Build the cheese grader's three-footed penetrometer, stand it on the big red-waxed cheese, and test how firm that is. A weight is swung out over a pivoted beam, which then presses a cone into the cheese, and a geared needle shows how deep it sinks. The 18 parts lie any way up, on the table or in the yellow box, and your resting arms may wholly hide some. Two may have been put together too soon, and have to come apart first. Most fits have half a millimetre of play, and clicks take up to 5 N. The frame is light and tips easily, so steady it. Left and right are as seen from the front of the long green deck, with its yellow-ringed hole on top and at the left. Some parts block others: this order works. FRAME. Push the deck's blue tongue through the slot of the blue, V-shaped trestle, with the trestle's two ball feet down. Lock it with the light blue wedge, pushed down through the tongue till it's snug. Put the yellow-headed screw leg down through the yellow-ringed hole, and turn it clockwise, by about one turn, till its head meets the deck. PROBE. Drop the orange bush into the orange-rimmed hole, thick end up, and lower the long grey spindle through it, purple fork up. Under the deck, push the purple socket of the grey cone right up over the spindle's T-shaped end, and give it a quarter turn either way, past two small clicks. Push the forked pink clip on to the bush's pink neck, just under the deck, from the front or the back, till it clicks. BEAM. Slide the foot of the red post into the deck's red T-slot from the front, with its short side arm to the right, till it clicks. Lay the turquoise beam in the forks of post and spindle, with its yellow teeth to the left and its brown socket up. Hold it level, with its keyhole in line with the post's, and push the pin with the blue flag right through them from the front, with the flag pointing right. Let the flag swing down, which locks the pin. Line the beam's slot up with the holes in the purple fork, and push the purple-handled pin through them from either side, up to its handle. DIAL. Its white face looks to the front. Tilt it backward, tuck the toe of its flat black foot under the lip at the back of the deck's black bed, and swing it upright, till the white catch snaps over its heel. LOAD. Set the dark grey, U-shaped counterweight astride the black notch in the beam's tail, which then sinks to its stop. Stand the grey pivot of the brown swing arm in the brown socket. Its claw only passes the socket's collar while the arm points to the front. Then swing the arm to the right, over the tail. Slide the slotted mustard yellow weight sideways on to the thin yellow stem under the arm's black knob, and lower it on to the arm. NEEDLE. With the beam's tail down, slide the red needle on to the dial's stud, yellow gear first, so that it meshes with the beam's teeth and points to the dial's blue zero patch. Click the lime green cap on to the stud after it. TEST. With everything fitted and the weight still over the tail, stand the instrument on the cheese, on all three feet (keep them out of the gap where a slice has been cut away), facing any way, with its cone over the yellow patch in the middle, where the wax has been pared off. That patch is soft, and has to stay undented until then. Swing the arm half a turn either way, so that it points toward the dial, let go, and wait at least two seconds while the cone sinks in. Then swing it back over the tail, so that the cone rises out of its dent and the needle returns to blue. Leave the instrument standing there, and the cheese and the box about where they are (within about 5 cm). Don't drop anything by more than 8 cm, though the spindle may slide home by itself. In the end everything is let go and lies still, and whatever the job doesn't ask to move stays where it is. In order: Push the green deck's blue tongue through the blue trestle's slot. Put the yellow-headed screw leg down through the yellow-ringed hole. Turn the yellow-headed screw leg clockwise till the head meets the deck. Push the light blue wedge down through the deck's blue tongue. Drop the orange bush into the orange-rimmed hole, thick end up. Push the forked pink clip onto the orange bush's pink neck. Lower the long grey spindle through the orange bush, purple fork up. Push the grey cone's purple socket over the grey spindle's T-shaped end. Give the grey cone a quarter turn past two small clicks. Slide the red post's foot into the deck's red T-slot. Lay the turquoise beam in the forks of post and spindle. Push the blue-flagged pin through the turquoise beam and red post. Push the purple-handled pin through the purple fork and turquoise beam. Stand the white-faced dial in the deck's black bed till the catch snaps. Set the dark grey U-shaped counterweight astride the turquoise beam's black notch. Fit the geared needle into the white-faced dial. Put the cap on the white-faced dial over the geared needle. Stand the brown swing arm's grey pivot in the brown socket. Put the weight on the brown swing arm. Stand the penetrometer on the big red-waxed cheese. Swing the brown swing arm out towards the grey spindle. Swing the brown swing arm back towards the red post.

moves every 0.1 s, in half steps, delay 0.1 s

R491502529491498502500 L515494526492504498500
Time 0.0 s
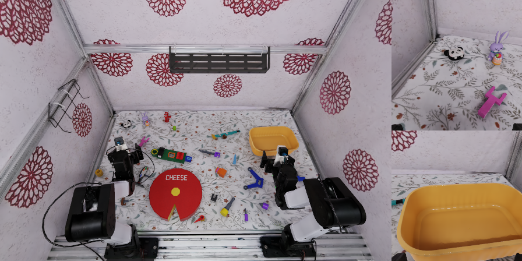C551 R595696376512517598599494489087 L418692380471528591595499531087

R481502557485496503500 L529488550483510494500
R465492588474494506500 L545474570477514493500
R454492602465492508500 L553468574473514492500
R441492595451490509500 L568474561461516491500
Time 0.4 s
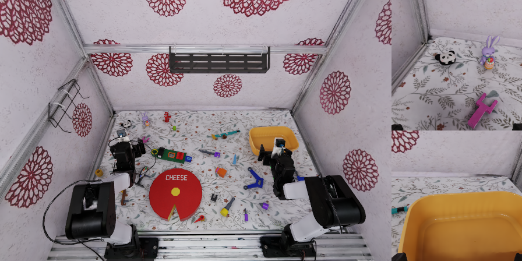C551 R592692386510521597599495491087 L422687388475533591596499527087

R435492586440490511500 L578480551451518489500
R430480556428492510500 L592470529443520489500
R428470528422492509500 L598462510437522489500
R435464479419494506500 L596464477434520493500
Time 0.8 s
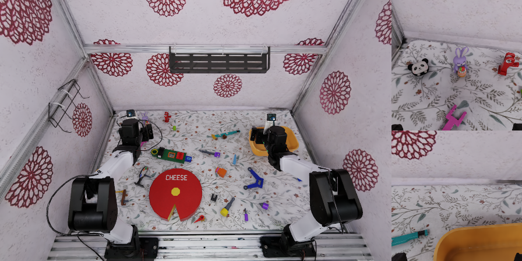C551 R582679404503537593600498497087 L434676399485547587598499517087

R445464444417496503500 L587470450433518495500
R459474410420498500500 L572486428437516498500
R469476394424498499500 L557492421441512499500
R482488391435500497500 L545496420447510500500
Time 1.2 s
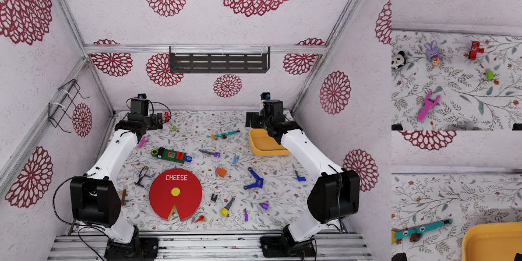C551 R572662403498561579600500502087 L448663397495565575600500507087

R491494397443500497500 L538492423453508499500
R498512421458502496500 L524500440465506500500
R500520447470502497500 L512510458475502500500
R499522469480502499500 L503518476484500500500
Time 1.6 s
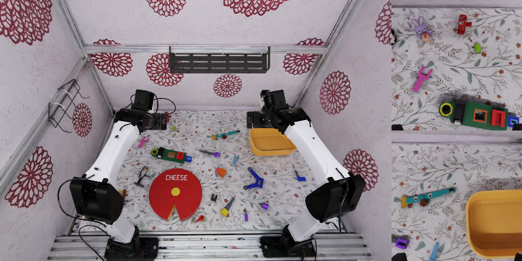C551 R570658391498576565600500503087 L454659389499577563600500502087

R498512483489502502500 L503514486490500500500
R494502490 L505506495
R495496495 L507504497
R495496497 L506502499
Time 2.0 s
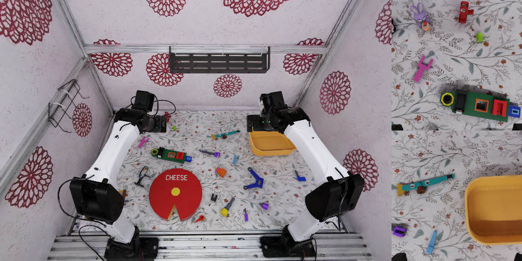C551 R570661388499580560600499502087 L454661386498581559600501502087

R496494499 L506498501
R498494501 L503494503
L501492502
L500496502
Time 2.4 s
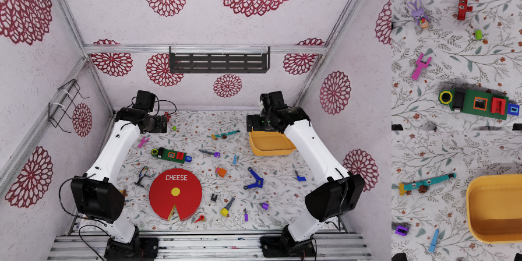C551 R570660388499580560600500502087 L454661386498581558600500502087

hold
hold
R497504470490498500500 L502504472490500500500
R495508441482498500500 L505508442480502499500
R495508415473498500500 L506508413472502498500
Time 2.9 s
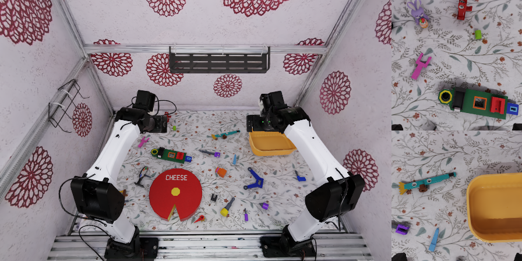C551 R569661387499581558600500502087 L455662385498582557600500502087

R499502397469500501500 L505502399470502497500
R502494410475500500500 L500494410478500499500
R506490405477502501500 L497488405478498499500
R507492401475500500500 L496490401476498498500
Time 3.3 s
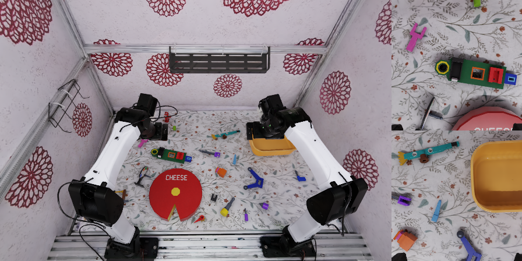C551 R568662376498589546600501503087 L456664374500590545600500501087

R508494414477500501500 L496492413478498499500
R510496414476502498500 L494490412478498499500
R510498420478502499500 L494490419480498499500
R508496422480502499500 L493490422482500500500
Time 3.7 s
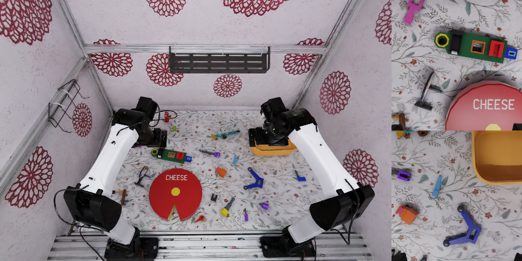C551 R568662365498593536600501503087 L456663363500594534600500501087

R510492430484500500500 L494490429484500500500
R510492439486500499500 L494490439487500501500
R510494447486500499500 L494490447489498502500
R508496455488500497500 L492490453492498500500
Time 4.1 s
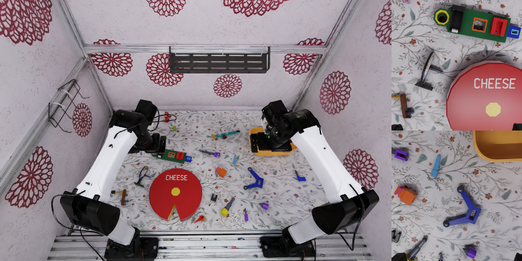C551 R569662357498596529600501503087 L456663355500596527600500501087

R508494459490502498500 L493490459492498500500
R507492463492500498500 L493490461494500501500
R509490463494500501500 L494490462494500501500
R509490463494500501500 L494490462494500501500
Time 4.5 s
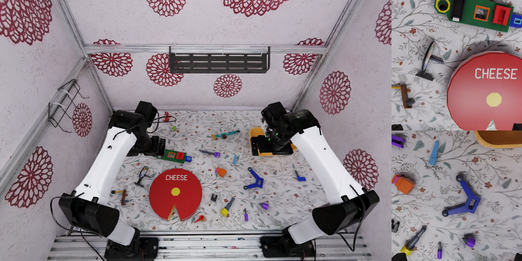C551 R569662353499597524600500502087 L456663351499597523600500501087

R507492469 L494490466
R508494475 L494490474
R506494481 L494490480
R506494483 L496490483
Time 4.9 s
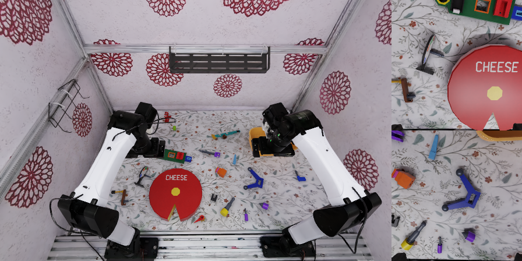C551 R570661351499598522600501503087 L456663349499598520600501501087

R506494483 L495492485
R506494485 L495492485
R505494487 L495492487
R504498491 L496496489
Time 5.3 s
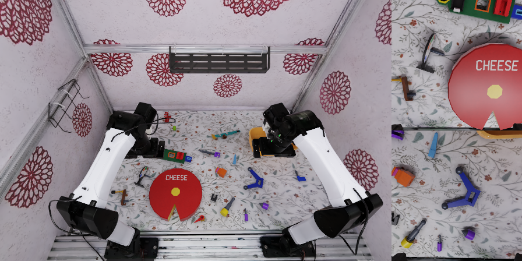C551 R570661349499598522600501503087 L455662348499598521600501501087

R501502494 L499500494
R500504498
R500504500
R500504500
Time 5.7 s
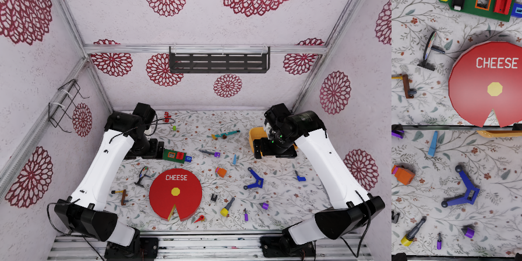C551 R570660348499598522600501502087 L455661347499598521600500502087

R500504500
R500504500
R500504500
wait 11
R506528499497482495485 L509520516498520501500
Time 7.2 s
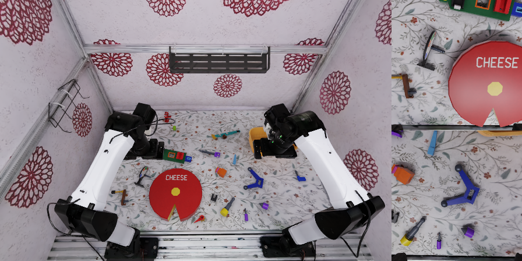C551 R570661348499598521600501502087 L455661346499598520600501501087

R513556499494462492485 L518538531495540503500
R520588501492438490492 L529562550492564506500
R524596510496420491500 L538576564492582506500
R527604517499408494500 L546584574495596505500
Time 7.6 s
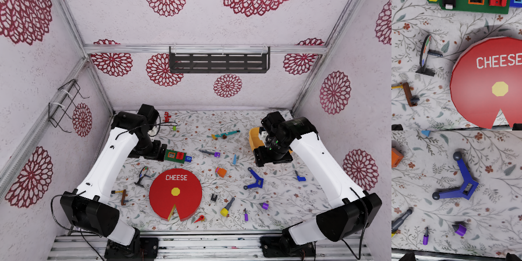C551 R573672346501599512598496519073 L457668350500599516599503484087

R524606522501400496500 L550586577498604501500
R521610523502394500500 L551586580500608498500
R522610528503392503500 L553586580503612497500
R520602527505400505500 L553586580503612495500
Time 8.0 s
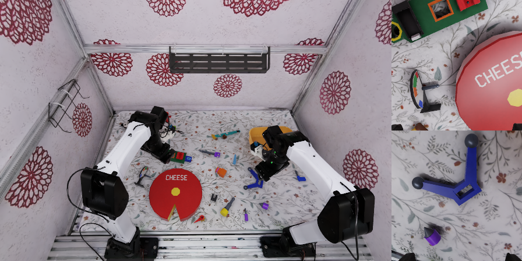C551 R578692344500600505580497559073 L463682360504600509581502442087

R516594528503406507500 L555586581503614495500
R512578527504420507500 L555582583506612491500
R509566525504430507500 L556574585509612488500
R504540519505452505500 L552562578509602486500
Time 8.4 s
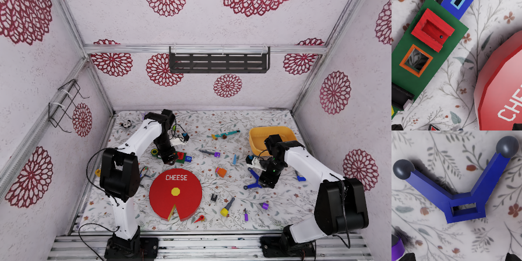C551 R581707346497600502550499587073 L470699371508600501542498409087

R500520516505470505500 L548554569509594486500
R499506512503484505500 L541544553507578487500
R499504504501490504500 L538538542507568487500
R502504500499494504500 L527520527505548489500
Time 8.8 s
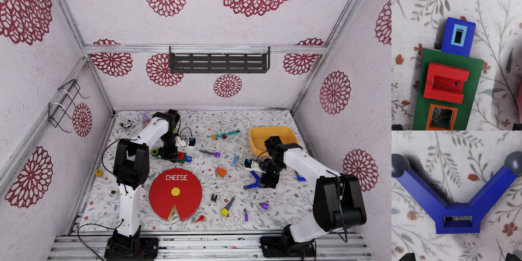C551 R582711348496600505537497593073 L475709381512599500501499400087

R500504498 L519506515502530490500
R500504498 L515496508502518492500
R500504498 L513494505501510494500
R500502498 L509498504499506494500
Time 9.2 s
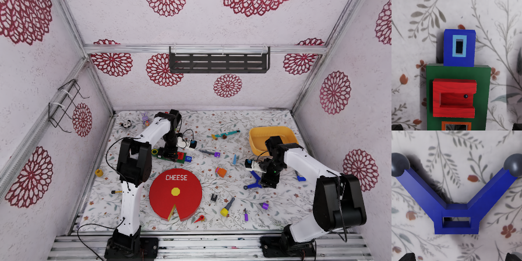C551 R582711348495600505535497594073 L477711383514599499487501401087

L509498504499506494500
L508498502499504496500
L504502499
L501504496
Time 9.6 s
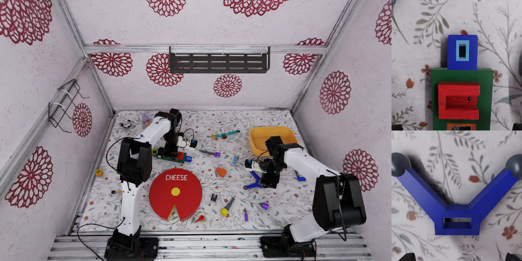C551 R582711348494600504534498594073 L478711384516599500484502401087

L499502498
L499500498
hold
hold
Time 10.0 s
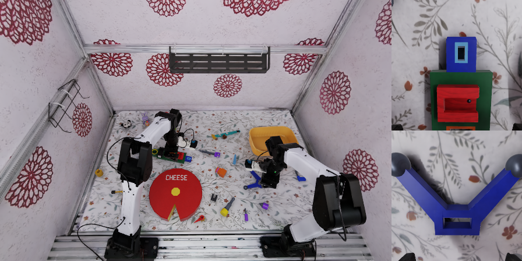C551 R582711348494600504534498594073 L478711384516599499484502401087

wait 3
R498516500498502500500 L502516500
R498530501 L504530501
R497530503 L502530500
R497530505 L505540497
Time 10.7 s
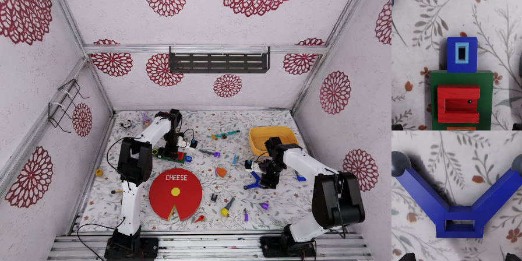C551 R582713347494600502534500594073 L478712384516599499484502401087

R495526511 L505540497
R495522511 L507536497
R495522511 L506534499
R495518511 L506532499
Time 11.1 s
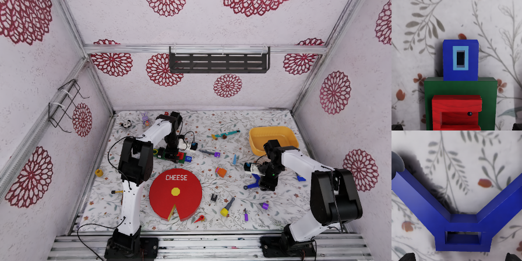C551 R582717347494600501535501594073 L479716384516599499483501401087

R495520511 L505532497
R496516509 L503528497
R496516509 L503528497
R496516509 L505528497
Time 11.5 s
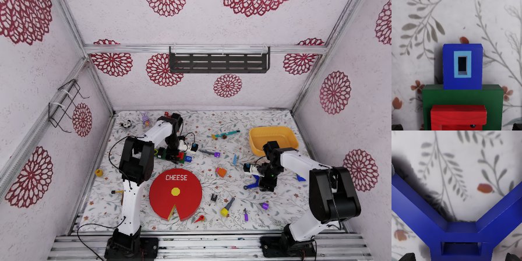C551 R582720347494600502535501594073 L479718384516599499483502401087

R494514507 L503526495
R494510507 L503524495
R494506507 L501518494
R494504507 L501516494
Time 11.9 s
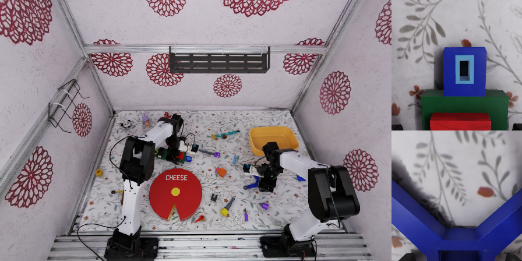C551 R582722348494600502535500594073 L480720384517599499483502401087

R495504505 L499516494
R495502503 L499514494
R497502503 L501512494
L500506498
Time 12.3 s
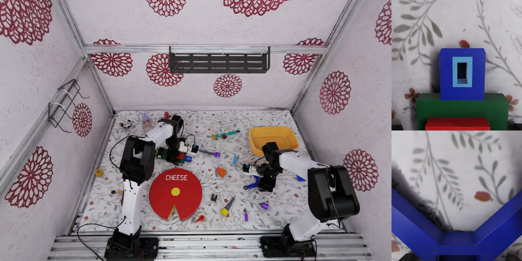C551 R581722348494600503535499593073 L480721384516599499484501401087

hold
hold
R500500498498500500462 L498500501498500500461
R500500498498500500462 L498502500498500500461
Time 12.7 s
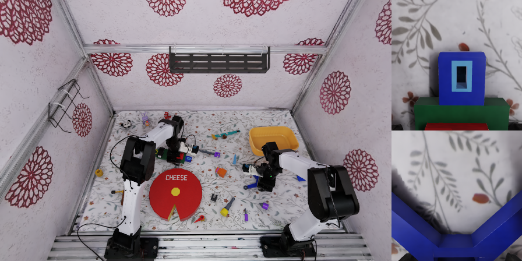C551 R581722349494600504536499593064 L480722384516599499484501401078

R500498498498500500481 L498500500498500500478
R500498500498500500489 L498500501498500500489
R500498500498500500489 L498498501498500500489
R500498500498500500489 L500498502500500500489
